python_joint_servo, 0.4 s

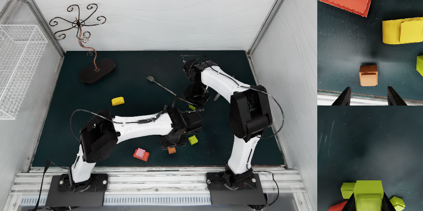R joints 21 110 85 -65 0 56, 332 -176 88, -1 0 -100, -57 -82 1, 31. L joints -69 120 93 -62 -1 -79, 150 -66 62, 2 0 -100, 19 -98 1, 52. Camera -115 -15 861, 50 1 -87, -1 -100 -1
right.servo_j([0.369, 1.925, 1.480, -1.142, 0.000, 0.980])
right.gripper.move(0.031)
left.servo_j([-1.196, 2.093, 1.626, -1.086, -0.025, -1.386])
left.gripper.move(0.052)

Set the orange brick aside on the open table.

right.servo_j([0.369, 1.925, 1.480, -1.142, 0.001, 0.980])
right.gripper.move(0.000)
left.servo_j([-1.195, 2.107, 1.630, -1.096, 0.003, -1.407])
